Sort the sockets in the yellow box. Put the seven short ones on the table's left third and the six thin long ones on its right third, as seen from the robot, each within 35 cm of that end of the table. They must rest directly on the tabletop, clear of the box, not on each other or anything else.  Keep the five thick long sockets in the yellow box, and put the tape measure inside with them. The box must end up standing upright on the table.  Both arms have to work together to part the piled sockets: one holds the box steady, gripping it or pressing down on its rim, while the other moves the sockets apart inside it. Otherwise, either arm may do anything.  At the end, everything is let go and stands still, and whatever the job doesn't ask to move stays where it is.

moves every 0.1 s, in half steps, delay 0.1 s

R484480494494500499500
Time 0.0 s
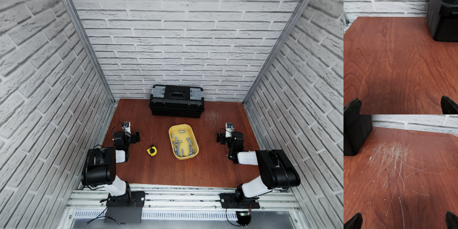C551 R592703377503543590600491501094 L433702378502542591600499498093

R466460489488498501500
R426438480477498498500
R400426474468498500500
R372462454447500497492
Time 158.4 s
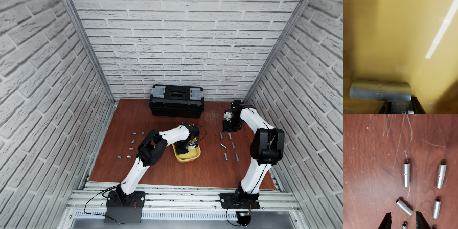C551 R593700375491599508600509499028 L513719346481598495522499402025

L510410500
R499490498 L505388497
R496476498 L498378489
R478464496 L483392482497498502490
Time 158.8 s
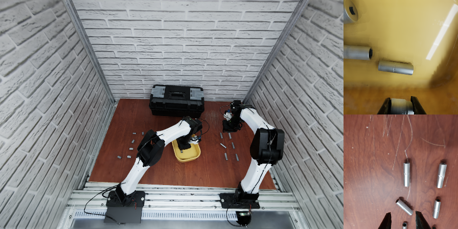C551 R593700375491599508600509499028 L516706349484599498522501403025

R462450494504496499500 L471406479498498501490
R431454491508494502540 L441440477494488506490
R409460484511490502540 L421452486494478506490
R386460478514490503540 L388466496498462501490
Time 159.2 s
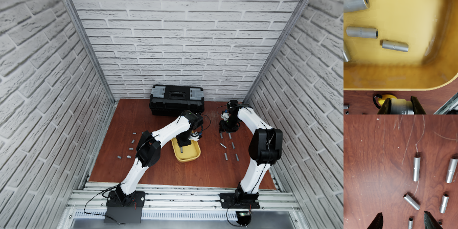C551 R584698372491599505600509503067 L512693347483598496525501403025

R373464473516490502519 L362478504499452498490
R358468473518490502510 L347486509504442495490
R348472472519492504500 L350486517508436490490
R338472472522492504500 L345490521509432489490
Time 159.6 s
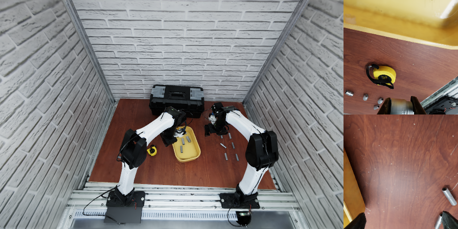C551 R564697366490599505599509513086 L489691347481598489548499412025

R331470475523492506500 L339494522508428490490
R325470473524492508500 L334496523507428493490
R322470476523494509500 L332498519506428494490
R319474485523494509500 L337502516505432497490
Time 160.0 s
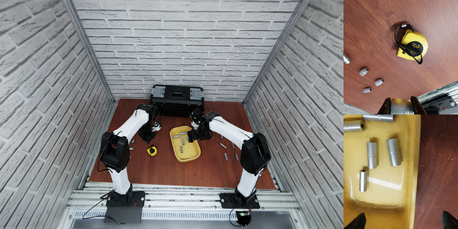C551 R537697356489599509596508525086 L460690351489598485579500439025

R317482486522494507500 L340506514503434498490
R325486483519494507500 L356528513503440498490
R332482481518494505500 L366550513502446499490
R348480479517496503500 L391580514499456498490
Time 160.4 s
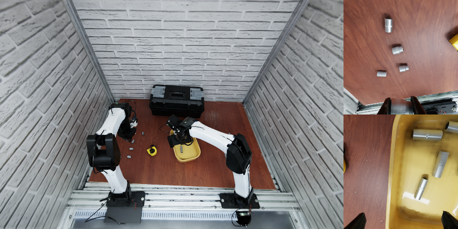C551 R507696351486598515593508535086 L432691353495598483596500473024

R362480478516496502500 L408604514496462498490
R386486478513496501500 L441612513499474498490
R402488480512496499500 L463608513503484501490
R429510485508498497500 L483586514506492501490
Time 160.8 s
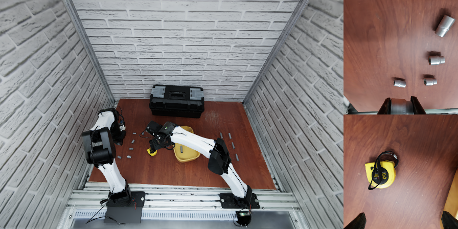C551 R482696346482596520591508542086 L418705353499598479600499492024

R446530491508500497500 L491568516506496501490
R475546495504502495500 L493552514506496501490
R487548502 L494546509
R490524507507502503500 L495540503
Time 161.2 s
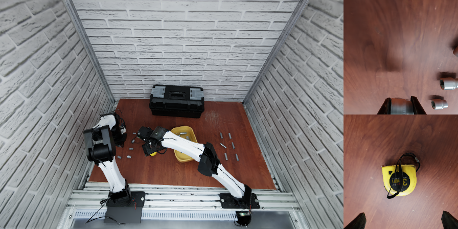C551 R474702343485597520590505544086 L417714354499598480600500494024

R487506509509502506500 L496538501
R482484512508502509500 L497532499
R477470513511502512500 L496528498
R479470512510502510500 L497524495
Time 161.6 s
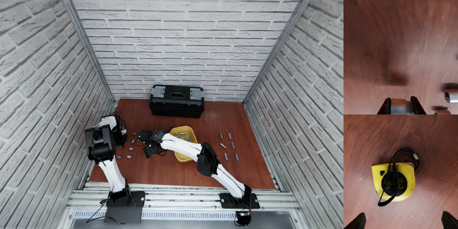C551 R475708343488597519590503543086 L417718355498598482600501494024

R481470511510502510500 L498520494
R482472510508502509500 L498518494
R486476507506500508500 L499516491
R491480504504500507500 L499516491
